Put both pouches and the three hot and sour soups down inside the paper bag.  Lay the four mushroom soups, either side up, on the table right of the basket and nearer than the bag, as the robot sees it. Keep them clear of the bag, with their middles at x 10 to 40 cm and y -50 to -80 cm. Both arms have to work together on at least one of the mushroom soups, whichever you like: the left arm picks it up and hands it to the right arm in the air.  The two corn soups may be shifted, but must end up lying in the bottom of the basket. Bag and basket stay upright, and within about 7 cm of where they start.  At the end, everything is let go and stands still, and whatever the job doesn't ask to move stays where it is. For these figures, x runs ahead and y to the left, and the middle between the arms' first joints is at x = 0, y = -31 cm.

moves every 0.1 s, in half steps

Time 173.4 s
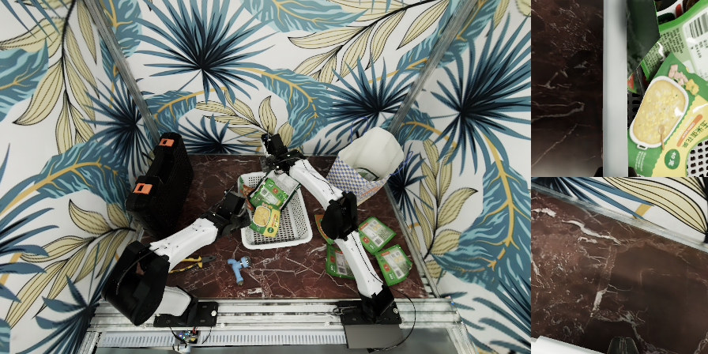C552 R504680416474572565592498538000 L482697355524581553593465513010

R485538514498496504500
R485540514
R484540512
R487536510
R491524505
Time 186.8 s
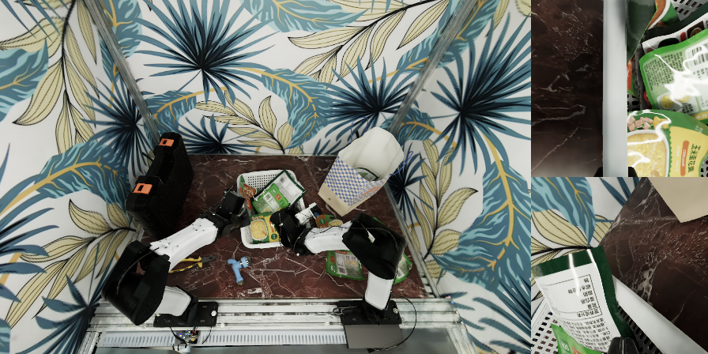C552 R535692370523531592558572462000 L481697355523581554593465514010

R503422509493480463500 L504500496
R508408509493480460500 L503500497
R511404509491478459500
R504398507490474460500
R500390506490474463500
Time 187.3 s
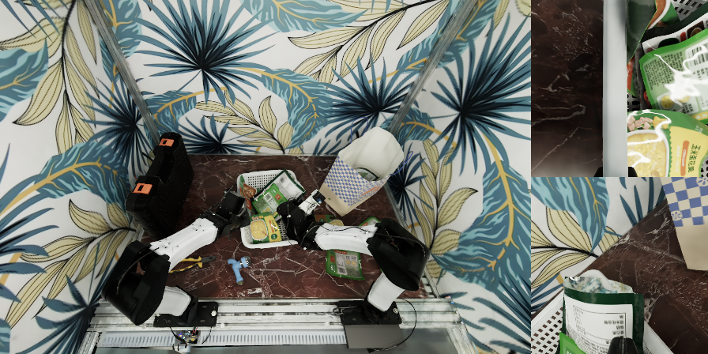C552 R539678371523529593577552464000 L481697355523581554593465514010

R490378504494472470500
R486372502495472477500
R486374500495472480500
R486374500495472480500
R487376498493472481500
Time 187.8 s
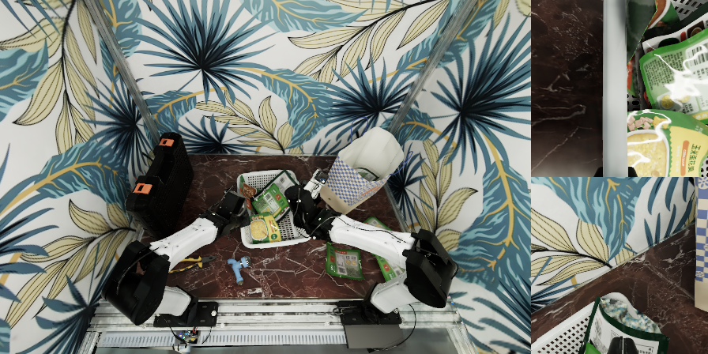C552 R538655372516528595588539473000 L481697355523581554593465513010

R489376497495472483500
R489412494495478489500
R492448491496484493500
R492478491497488497500
R490484493499490501500
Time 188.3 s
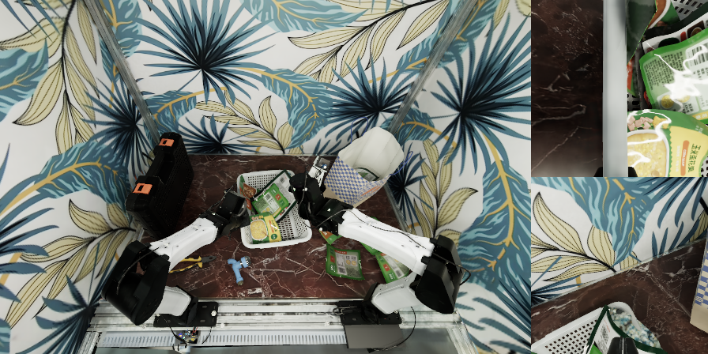C552 R538645372513529595593530478000 L481697355523581554593465514010

R490480495500490506500
R490478495501490507500
R492476494503492509500
R494474497503496509500
R496480498503498506500
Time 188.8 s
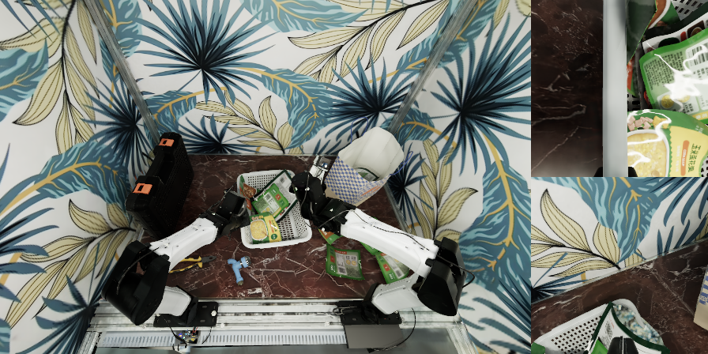C552 R537643372508530595593531482000 L481697355523581554593465514010

R497490500
hold
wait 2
R494524497490494495514
R487544493478486488513
R481564488469478482524
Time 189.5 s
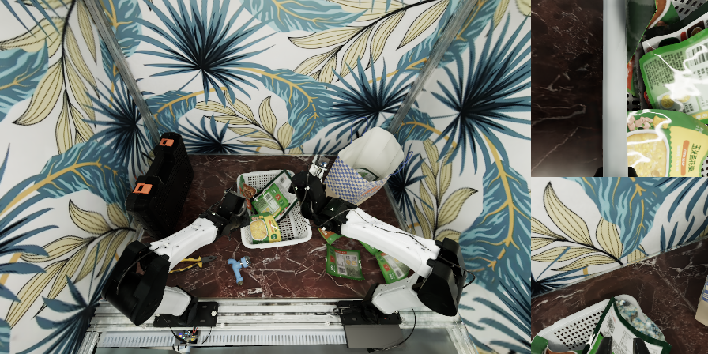C552 R536645371505534594594529485016 L481697355523581554593465514010

R476572487464474479514
R475580488461472479521
R473586489460472475514
R472594488458470473521
R473596487457470472515
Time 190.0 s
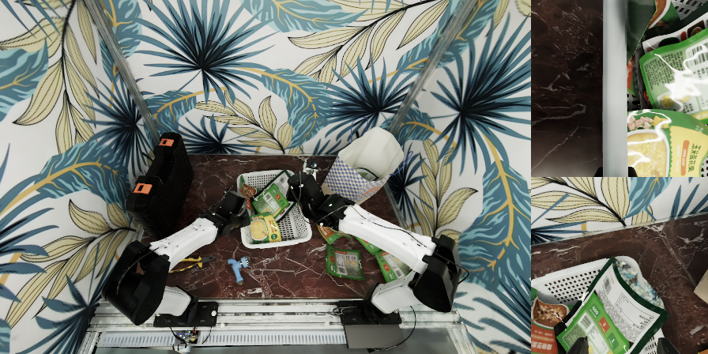C552 R532656368495554584598517495049 L481697355523581554593465514010

R476590487458470473522
R479578487464474476514
R482568487469476479507
R488552490476484484500
R490546495481486485514
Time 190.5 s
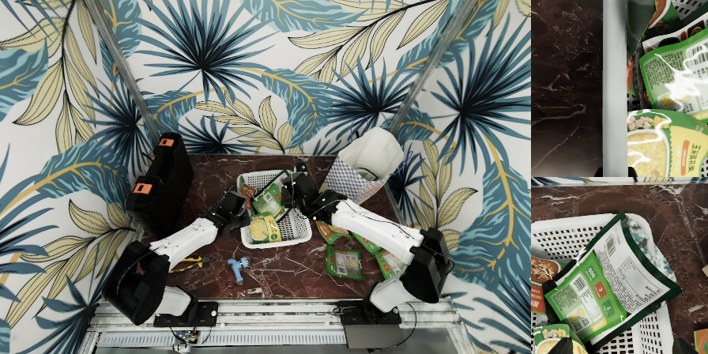C552 R529666366491569572600507506069 L481697355523581554593465514010

R492540497485488487514
R493540498485488487508
R493540498485490487500
R493538498485490487500
R493538498486490488500
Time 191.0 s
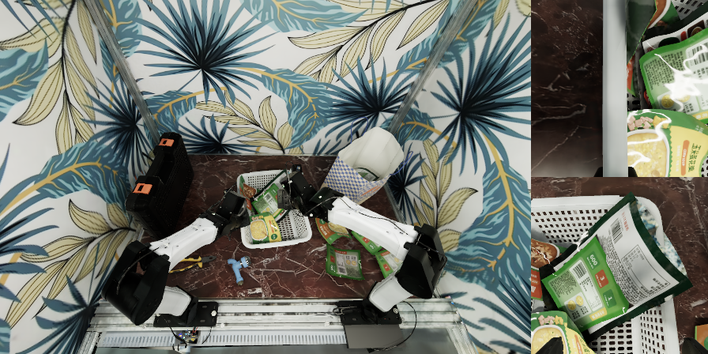C552 R527670365490574566599503512079 L481697355523581554593465514010

R496538498486492488500
R497532500489494491500
R499526501492496491500
R500522503493498493500
R498520504496498493500
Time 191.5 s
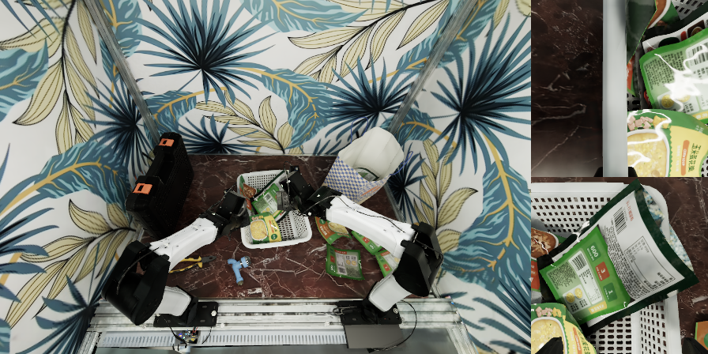C552 R527672364489577563599502514079 L481697355523581554593465514010

R498520504496498493500
R500522503496498493500
R501518504496500496500
R501510501
hold
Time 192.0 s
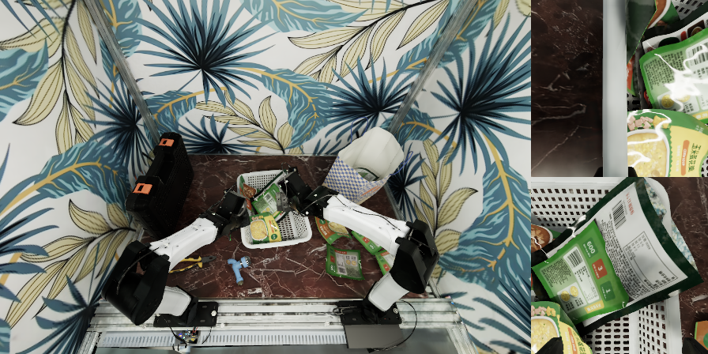C552 R527674364491578562599500514079 L481697355523581554593465514010

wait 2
R497502503508510509500
R494504503516520517500
R493508504523530525500
R494504503529538528500
R490488507534540533505
